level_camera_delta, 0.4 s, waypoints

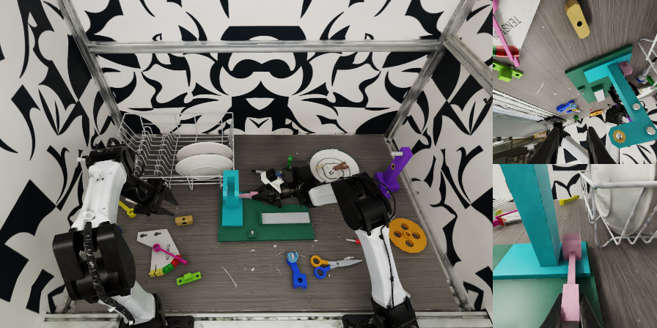R 42 852 543, -97 22 -3, -2 5 100, 14. L -203 701 402, 56 83 4, 28 -24 93, 26. Camera 887, 1 78 63, 100 -1 0

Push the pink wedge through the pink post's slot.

R487497500502500496486 L500499500500499500501
